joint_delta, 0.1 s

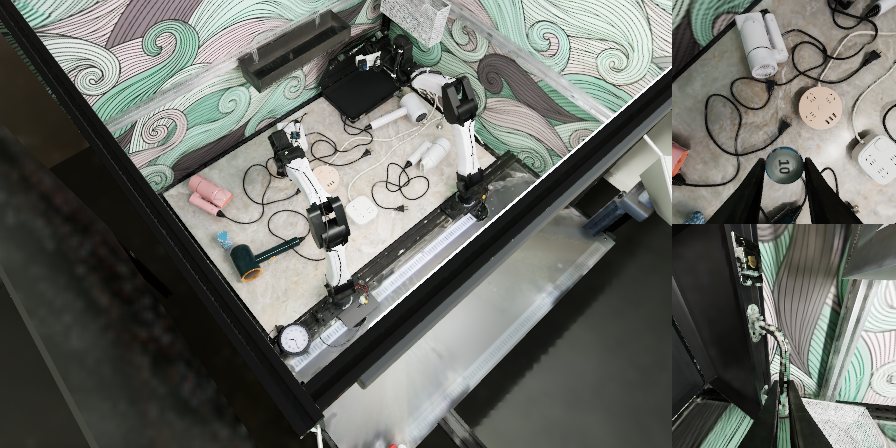R joints -8 124 97 20 -9 -91, 646 -367 257, 99 2 -11, 11 0 99, 9. L joints -13 103 93 -54 14 28, 411 163 178, 34 -33 -88, -70 -71 0, 39. Camera -303 601 1401, 34 -30 -89, -64 -77 1

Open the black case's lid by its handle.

R506597577632510520491 L455554555475538543497
